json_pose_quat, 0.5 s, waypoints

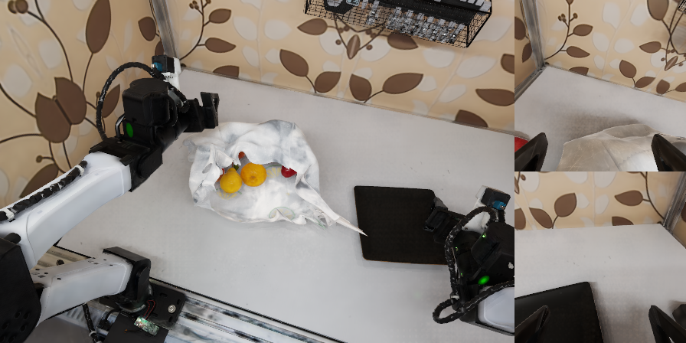R 359 -302 93, 96 1 -27, -1 -100 -6, 93. L 361 296 237, 95 3 -30, 10 -97 24, 93. Camera -117 3 710, 57 18 -80, 30 -95 0
{"right": {"position": [0.359, -0.302, 0.093], "rotation": [0.022, -0.796, 0.022, -0.605], "gripper": 0.093}, "left": {"position": [0.361, 0.296, 0.237], "rotation": [0.064, 0.798, 0.113, 0.589], "gripper": 0.093}}

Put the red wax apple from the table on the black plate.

{"left": {"position": [0.360, 0.363, 0.198], "rotation": [-0.131, 0.822, 0.312, 0.458]}}
